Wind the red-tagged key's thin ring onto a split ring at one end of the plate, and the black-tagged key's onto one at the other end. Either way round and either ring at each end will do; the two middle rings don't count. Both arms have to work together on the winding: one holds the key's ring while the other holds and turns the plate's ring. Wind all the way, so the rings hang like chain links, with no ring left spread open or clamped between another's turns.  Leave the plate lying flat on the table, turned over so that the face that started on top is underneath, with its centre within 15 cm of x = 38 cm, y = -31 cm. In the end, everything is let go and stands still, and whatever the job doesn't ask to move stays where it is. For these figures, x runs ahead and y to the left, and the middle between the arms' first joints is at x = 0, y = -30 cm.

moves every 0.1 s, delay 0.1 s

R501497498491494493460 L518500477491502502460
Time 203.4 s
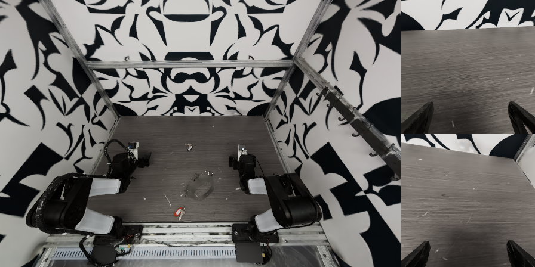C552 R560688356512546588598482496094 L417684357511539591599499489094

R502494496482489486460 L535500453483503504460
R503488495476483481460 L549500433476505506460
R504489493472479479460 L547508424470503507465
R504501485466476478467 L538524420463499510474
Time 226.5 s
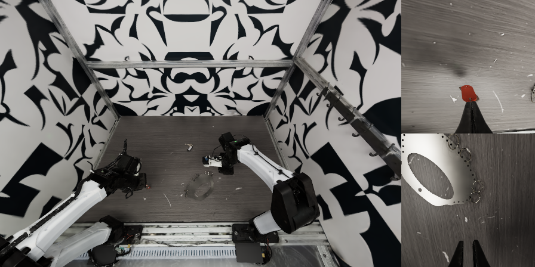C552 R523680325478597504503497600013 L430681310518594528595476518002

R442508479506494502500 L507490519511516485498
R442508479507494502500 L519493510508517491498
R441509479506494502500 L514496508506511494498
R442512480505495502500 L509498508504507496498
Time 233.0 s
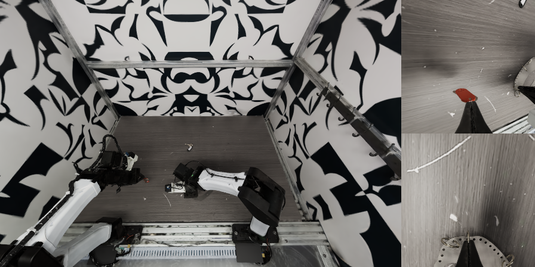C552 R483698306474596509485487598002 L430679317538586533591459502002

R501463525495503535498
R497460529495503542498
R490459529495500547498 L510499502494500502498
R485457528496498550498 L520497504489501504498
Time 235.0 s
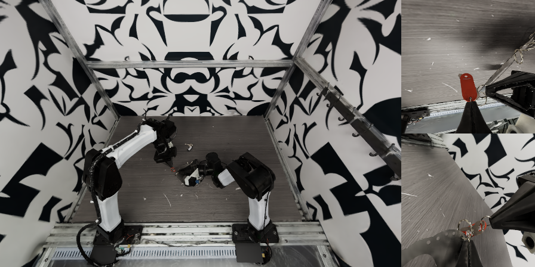C552 R473679324401515498487419557002 L464673329521594473598482513002

R496481501510496506498 L497500486493499502498
R496482501508497505498 L498500487494500501498
R497485501507498504498 L499500489495500501498
R498490501504499502498 L499501492496500501498
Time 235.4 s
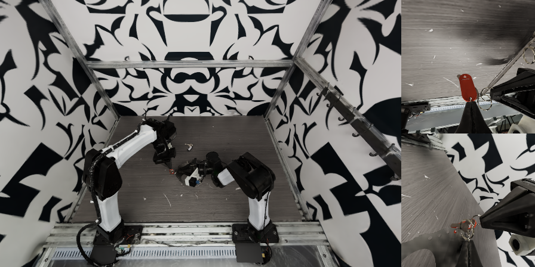C552 R472676324401511497489414550002 L463673327520593470598484514002

R499493500 L499502494
R499495501 L499502497
R500496500 L499502498
R500496500 L499502499
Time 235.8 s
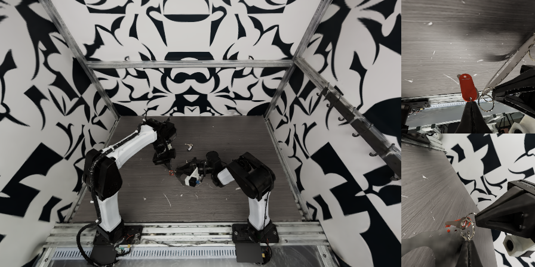C552 R471675325401510496489413548002 L463673325520592467598484514002

R500496500 L500502499
R500498500
hold
R500502500
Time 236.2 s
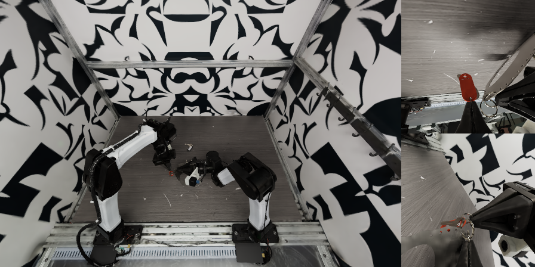C552 R471674325401509496490412547002 L463673324519592467598485515002

R500502500
R500502500
R500502501
R501502501
hold
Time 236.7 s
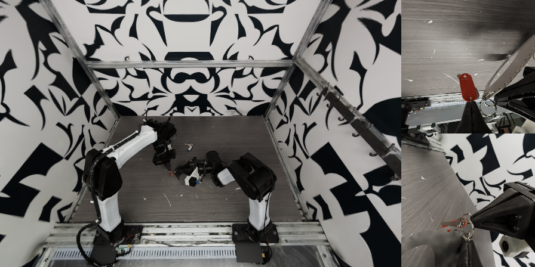C552 R471674324401510496490413548002 L463673324519592467598485515002

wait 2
R500501501502500500499 L502500501
R500501501505500500499 L505500501
R500501501507500501499 L507500502
R500501501509499501499 L509500502
R500501501507500501499 L509499504
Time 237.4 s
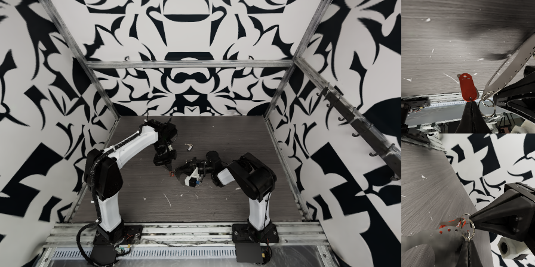C552 R471674324401510496489411545002 L464674324518592466598486514002

R500501501506500500499 L510497505
R500501501504500500499 L508496506
L506496505
L504497505
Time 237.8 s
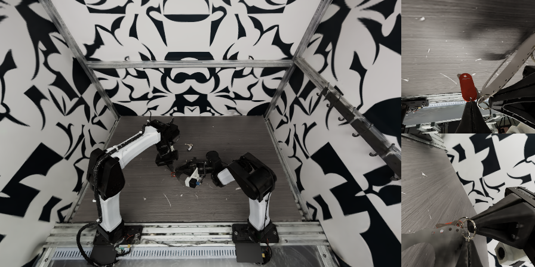C552 R471674324401510496489409540002 L466674324518592465598486514002

L503497505
L503497505
L503497505
L503497504
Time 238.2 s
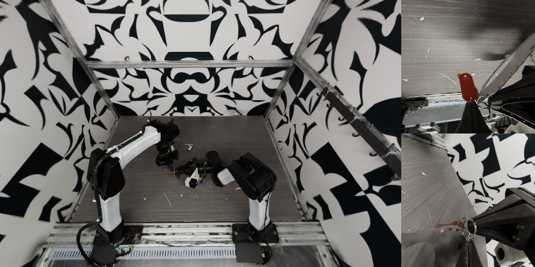C552 R471674324401510496489409539002 L466674324518592466598486514002

L502498503
L501499502
hold
hold
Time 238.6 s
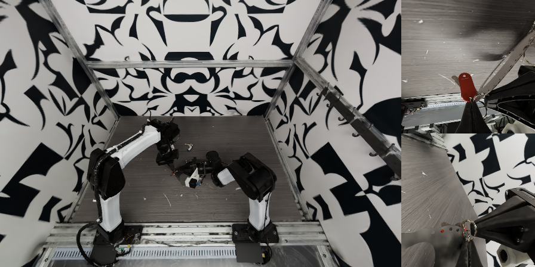C552 R471674324401510496489409539002 L467673325519592467598485514002

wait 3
L501500500
L502500500
L503500500
L504500500
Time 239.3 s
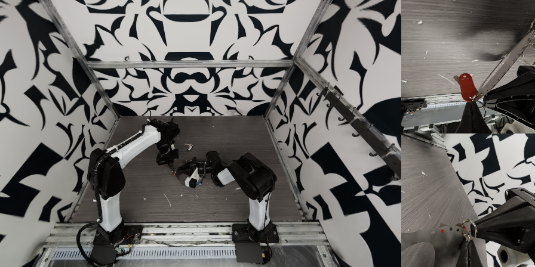C552 R471674325401510496489409539002 L467673325519592467598485515001

L504500499
L503500498
L503499498
L503499498
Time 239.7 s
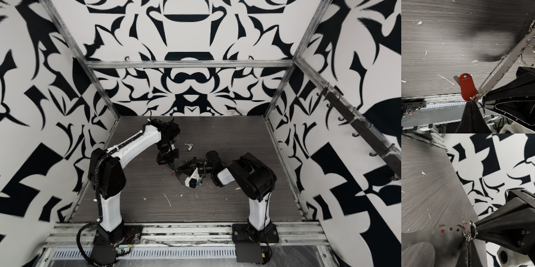C552 R471674325401510496489409539002 L467673325519592467598485515001

L503499498
L503499498
L503499498
L503499498
L502500499
L502500499
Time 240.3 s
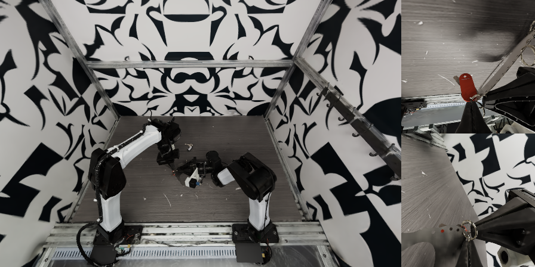C552 R471674325401510496489409539002 L467673325518593467598486515001

L502499499
L502500499
L502500499
L502500499
L502500499
L502500499
L502500500
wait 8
L501498500
L501497501
L501496501
L501495502
L500494502
L500493502
